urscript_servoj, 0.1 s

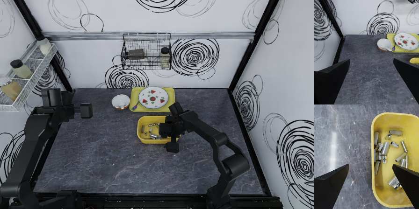R joints 24 98 68 -44 -22 -63, 303 -97 100, 8 45 -89, 100 -1 8, 86. L joints 0 70 74 -43 0 0, 355 307 301, 77 1 -63, 1 -100 -1, 86. Camera -135 -49 906, 64 -1 -77, -1 -100 0
servoj([0.4191, 1.7106, 1.1843, -0.7645, -0.3856, -1.0993]) # right
rq_move(0) # right
servoj([0.0080, 1.2164, 1.2848, -0.7529, -0.0047, 0.0087]) # left
rq_move(0) # left

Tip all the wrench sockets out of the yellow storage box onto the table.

servoj([0.4191, 1.7106, 1.1839, -0.7639, -0.3856, -1.1014]) # right
